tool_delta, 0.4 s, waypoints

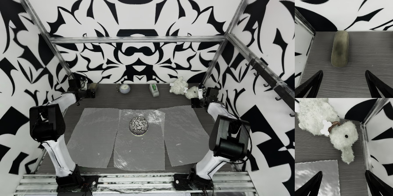R 367 688 526, 8 72 69, 99 -15 5, 88. L -450 707 617, -9 69 71, 100 8 6, 88. Camera 800, 0 78 63, 100 0 0

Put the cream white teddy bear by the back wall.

R498498499501500500501 L500500500500500500501
